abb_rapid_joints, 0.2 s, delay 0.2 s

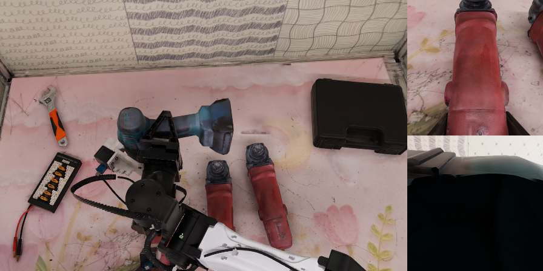R joints 63 127 103 27 69 -93, 395 125 292, 99 -11 1, 0 1 100, 61. L joints -71 77 15 -3 -54 -62, 193 155 37, 83 2 -55, 5 -100 5, 55. Camera 59 60 899, 46 0 -89, 0 -100 0
T_ROB_R: MoveAbsJ [63.0,126.8,102.7,27.1,69.3,-93.1], vmax, fine, tool0;
T_ROB_R: g_MoveTo 60.8;
T_ROB_L: MoveAbsJ [-70.5,76.8,15.5,-2.8,-53.8,-61.8], vmax, fine, tool0;
T_ROB_L: g_MoveTo 55.2;

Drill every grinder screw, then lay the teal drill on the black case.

T_ROB_R: MoveAbsJ [65.2,122.9,93.5,36.1,69.4,-95.6], vmax, fine, tool0;
T_ROB_R: g_MoveTo 21.3;
T_ROB_L: g_MoveTo 14.9;
